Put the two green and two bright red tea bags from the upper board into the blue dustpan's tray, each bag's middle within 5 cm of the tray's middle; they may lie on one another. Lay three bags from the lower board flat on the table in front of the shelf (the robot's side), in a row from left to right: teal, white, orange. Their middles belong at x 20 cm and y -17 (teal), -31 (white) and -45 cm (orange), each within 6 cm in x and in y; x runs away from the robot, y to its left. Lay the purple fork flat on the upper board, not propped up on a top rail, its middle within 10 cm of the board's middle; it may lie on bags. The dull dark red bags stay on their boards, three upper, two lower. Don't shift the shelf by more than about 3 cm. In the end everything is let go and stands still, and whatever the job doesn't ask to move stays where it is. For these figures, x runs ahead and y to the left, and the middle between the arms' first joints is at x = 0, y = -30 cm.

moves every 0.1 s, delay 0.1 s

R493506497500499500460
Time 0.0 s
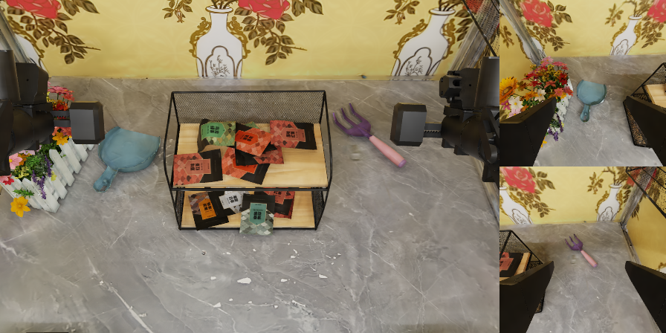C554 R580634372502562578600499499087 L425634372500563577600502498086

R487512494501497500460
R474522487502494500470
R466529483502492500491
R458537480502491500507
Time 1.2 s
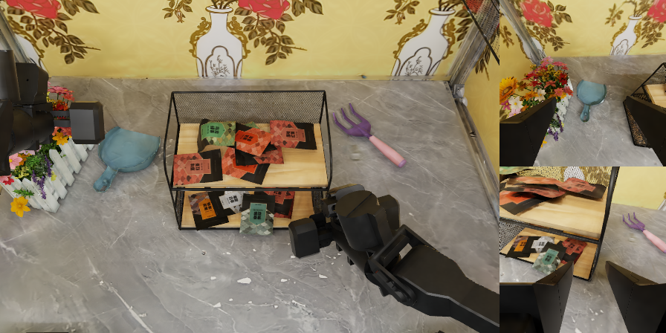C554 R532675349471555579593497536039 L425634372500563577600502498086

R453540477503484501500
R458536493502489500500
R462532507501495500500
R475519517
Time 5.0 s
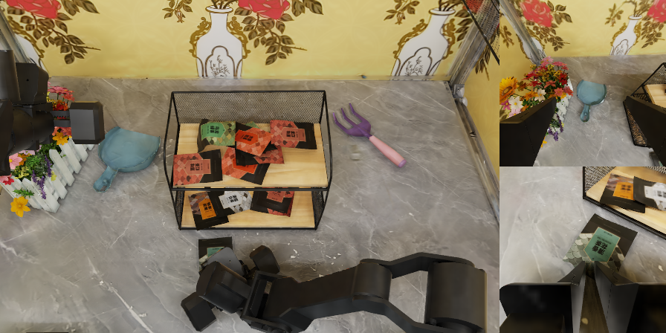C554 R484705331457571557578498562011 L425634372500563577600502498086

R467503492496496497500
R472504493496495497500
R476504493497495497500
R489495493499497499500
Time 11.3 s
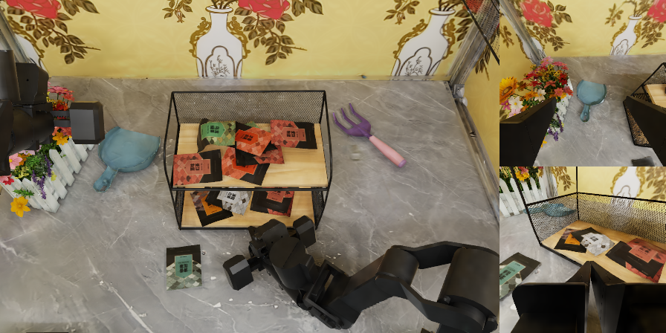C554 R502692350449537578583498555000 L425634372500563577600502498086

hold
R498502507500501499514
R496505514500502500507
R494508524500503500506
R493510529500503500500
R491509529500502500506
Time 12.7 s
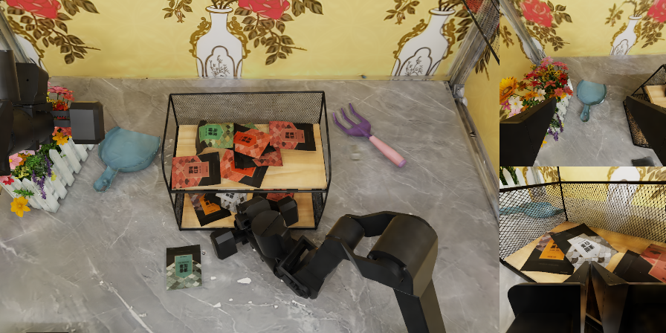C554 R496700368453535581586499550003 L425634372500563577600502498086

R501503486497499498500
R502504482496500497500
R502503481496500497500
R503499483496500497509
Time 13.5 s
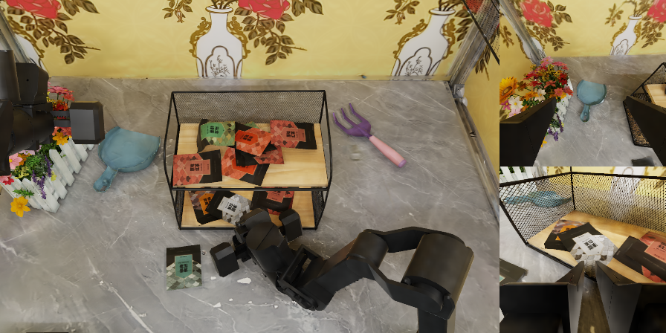C554 R497698358455545577586498551013 L425634372500563577600502498086

R500496500
hold
hold
R500500508501500501500
R499502515503500502500
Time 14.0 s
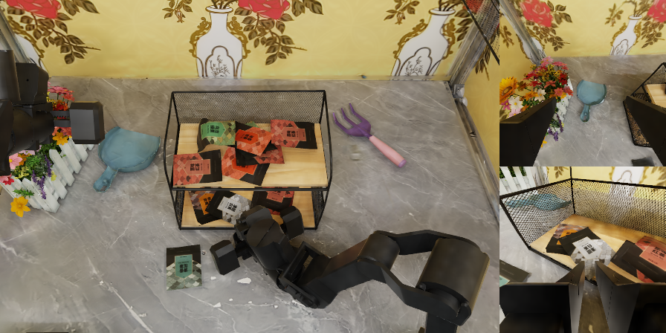C554 R498696358455545577586498551012 L425634372500563577600502498086

R498504518505500502500
R497504516505500503500
R498507511503500502500
R498508507
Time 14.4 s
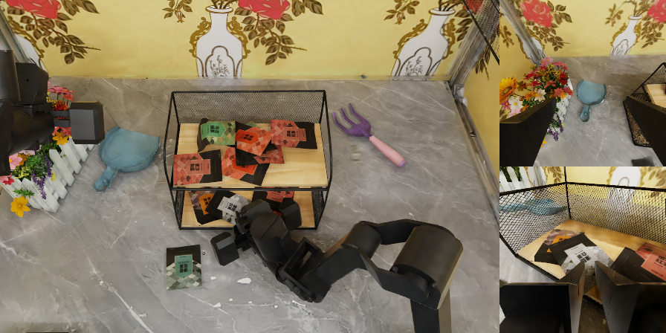C554 R497698365454539580586498551012 L425634372500563577600502498086

R497509505
R497508505
R498506502
R500504500
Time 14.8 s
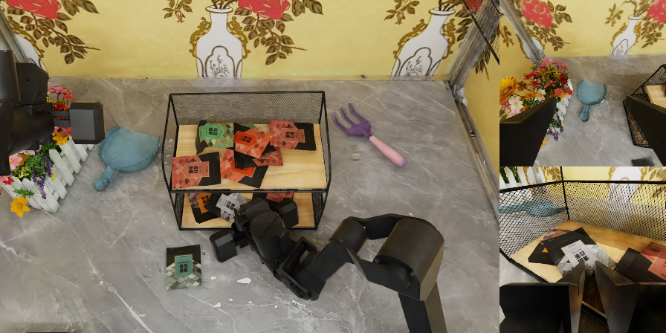C554 R496700366453537580586499551012 L425634372500563577600502498086

R501503492497500497500
R501503485494500496500
R501502481493500496500
R502504479493500496500
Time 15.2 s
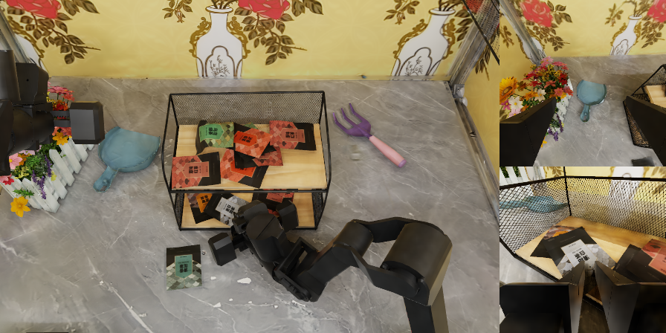C554 R496700362455543578586498551012 L425634372500563577600502498086

R501506481494499496500
R502510482494498497500
R502512482495497497500
R503514482495497496500
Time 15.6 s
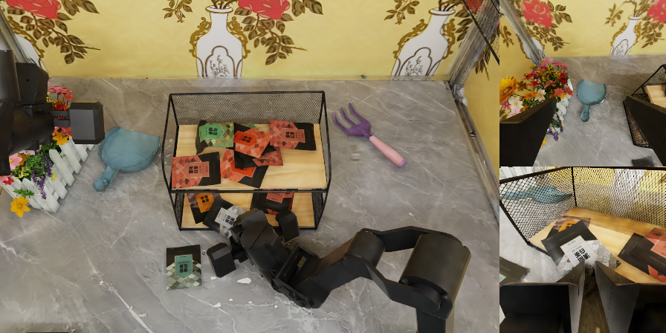C554 R496701357455548575585499552012 L425634372500563577600502498086

R503511478492498494500
R505509474488499492500
R508507471488499492500
R510506471489499493500
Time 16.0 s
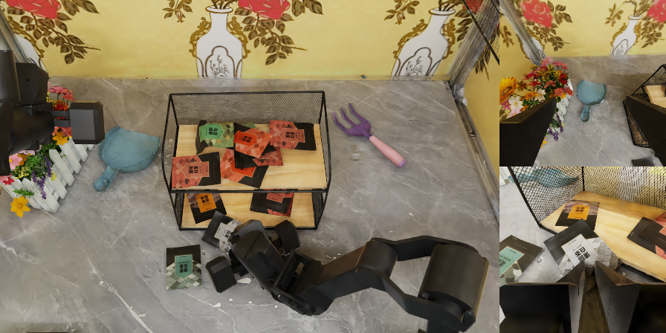C554 R497703348457559568584499554012 L425634372500563577600502498086

R514506471491498493500
R516503473493498495500
R518503473493497496500
R518502474493498496500
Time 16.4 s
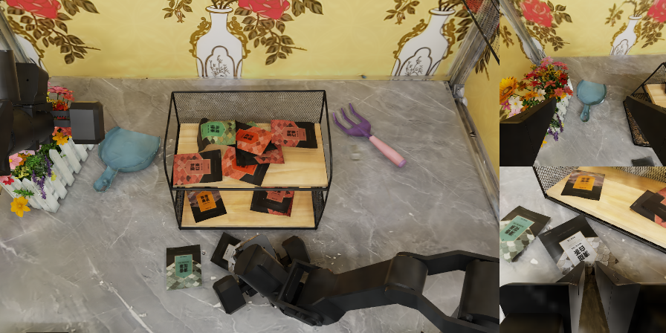C554 R502704337461569560583498556012 L425634372500563577600502498086

R516502477495498496500
R513502480496498497500
R509492487
R506482492500500500500
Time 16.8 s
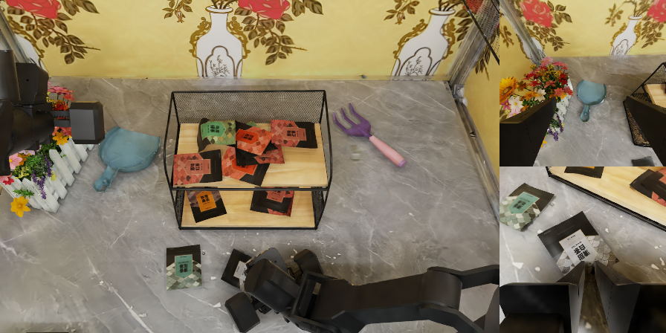C554 R508704328463576553581498559012 L425634372500563577600502498086

R504476495502500502500
R503474495503500502500
R501485497
R499494499
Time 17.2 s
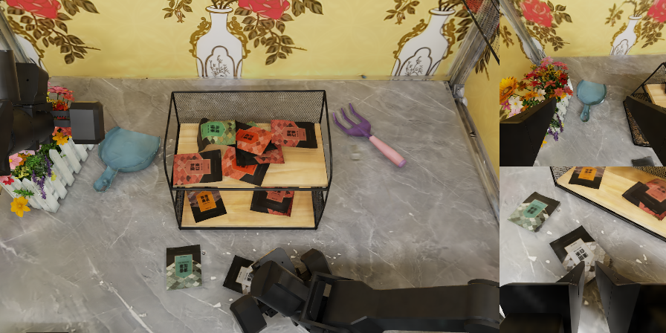C554 R509697326462574555580498559012 L425634372500563577600502498086

hold
hold
hold
R495498507502501502540
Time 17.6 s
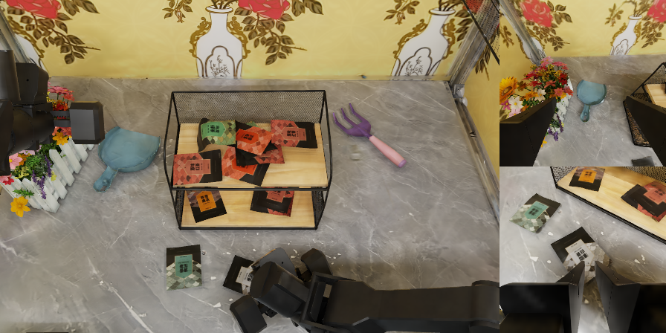C554 R509696326462574555580498559012 L425634372500563577600502498086

R490498513504501504540
R482498525508500506540
R475498533511500507538
R468497542514501509524
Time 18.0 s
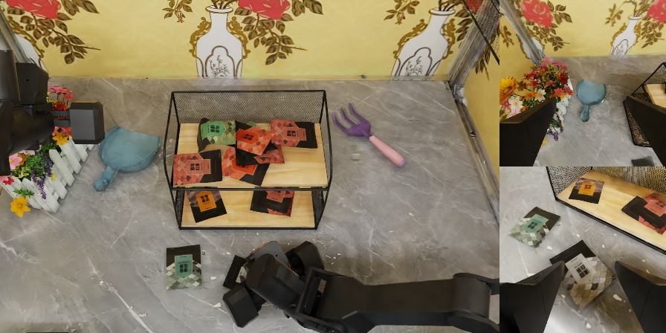C554 R504696333458567561581498558071 L425634372500563577600502498086

R465496547515501510506
R467496544514501509500
R471496539513501508500
R479498528509501507500
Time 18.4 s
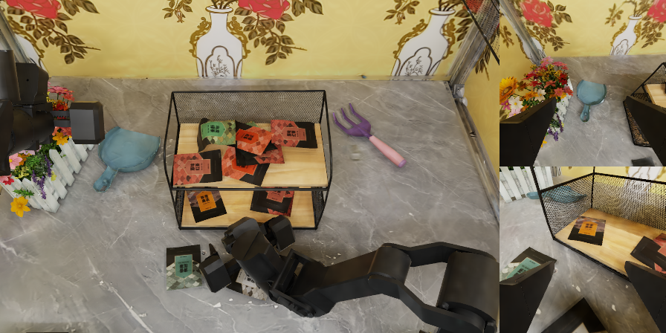C554 R489695352451547573582497557086 L425634372500563577600502498086

R486498520506501505500
R492499509503500502500
R497499503
hold
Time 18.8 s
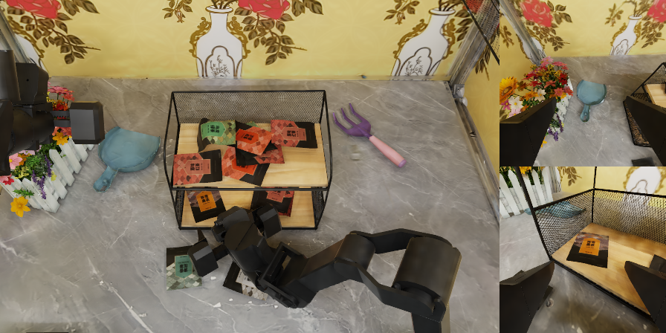C554 R486694357450541576583498556086 L425634372500563577600502498086

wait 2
R496502507501501501500
R492504514
R487507522502501501500
R484508526503501502500
